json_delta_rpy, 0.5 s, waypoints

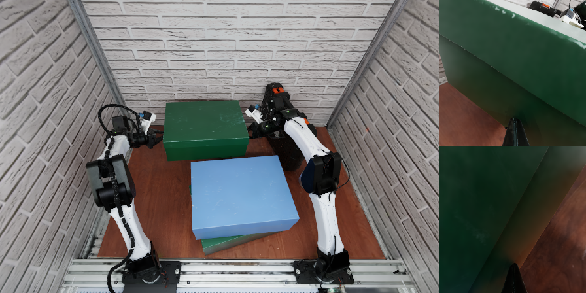R 513 -46 185, 15 78 -61, 55 -58 -60, 0. L 506 310 194, 50 -81 -30, -75 -58 32, 0. Camera -121 73 883, 63 -1 -78, 0 -100 1

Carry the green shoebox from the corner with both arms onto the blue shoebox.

{"right": {"position": {"x": -20.0, "y": 10.0, "z": 70.0}, "rotation": {"roll": 7.0, "pitch": -1.9, "yaw": 2.7}}, "left": {"position": {"x": -15.0, "y": -30.0, "z": 65.0}, "rotation": {"roll": -0.9, "pitch": -0.6, "yaw": -2.3}}}
